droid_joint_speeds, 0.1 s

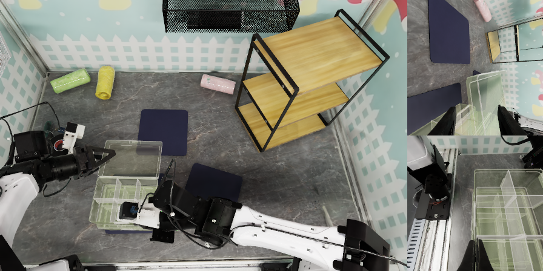R joints 68 90 62 -12 -16 -13, 123 123 174, 2 79 -62, 100 -3 0, 1. L joints 14 80 46 -29 62 -13, 307 233 153, 43 -79 -43, -5 -50 86, 50. Camera -5 -3 863, 47 -5 -88, -2 -100 4

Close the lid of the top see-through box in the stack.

[0.00, 0.00, 0.01, -0.01, 0.00, 0.00, 1.00, -0.23, -0.13, -0.15, 0.37, -0.13, -0.39, 0.46]
